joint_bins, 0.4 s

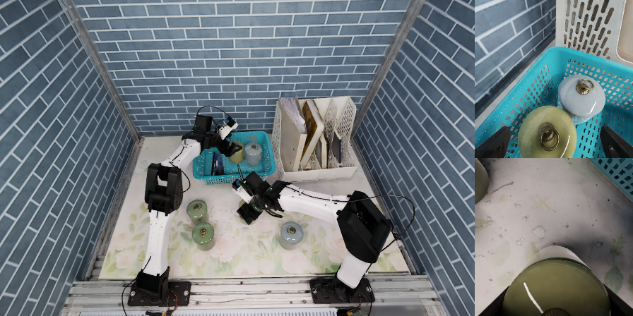R joints 47 100 68 -33 1 0, 276 -7 73, 28 29 -92, 73 -68 1, 82. L joints -14 137 118 -22 39 27, 575 49 139, 42 -75 -52, -87 -50 2, 89. Camera -125 29 883, 63 1 -78, -1 -100 -2

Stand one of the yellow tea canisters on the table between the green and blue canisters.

128 128 129 128 128 128 187 128 128 128 128 128 128 255
